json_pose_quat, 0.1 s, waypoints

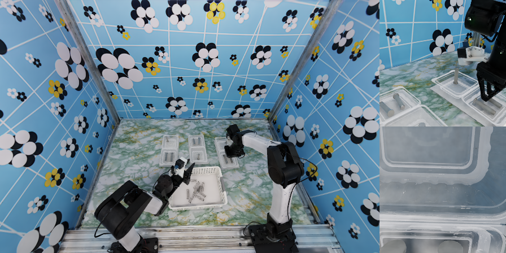R 403 -225 33, 15 1 -99, 4 -100 0, 26. L 307 35 166, 72 -69 0, -69 -72 4, 32. Camera -74 84 878, 66 -7 -75, -10 -99 1
{"right": {"position": [0.403, -0.225, 0.033], "rotation": [0.004, -0.997, -0.022, -0.076], "gripper": 0.026}, "left": {"position": [0.307, 0.035, 0.166], "rotation": [0.275, 0.661, -0.251, 0.651], "gripper": 0.032}}

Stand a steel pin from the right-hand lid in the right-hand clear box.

{"right": {"position": [0.400, -0.229, 0.026], "rotation": [0.000, -0.997, -0.017, -0.072], "gripper": 0.027}, "left": {"rotation": [0.276, 0.662, -0.249, 0.651], "gripper": 0.031}}
